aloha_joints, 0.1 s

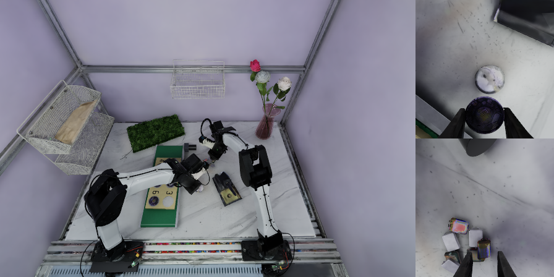R joints 20 133 107 -52 -10 -35, 458 -100 30, 14 24 -96, 83 -55 -2, 27. L joints -49 106 74 -41 -1 0, 267 4 63, 20 -20 -96, -75 -67 -2, 43. Camera -126 -59 897, 63 -1 -77, -1 -100 0
[-0.849, 1.846, 1.285, -0.712, -0.023, -0.006, 0.46, 0.358, 2.314, 1.873, -0.902, -0.174, -0.615, 0.29]

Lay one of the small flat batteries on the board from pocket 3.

[-0.860, 1.908, 1.322, -0.638, -0.012, -0.005, 0.39, 0.337, 2.371, 2.001, -1.007, -0.246, -0.622, 0.29]
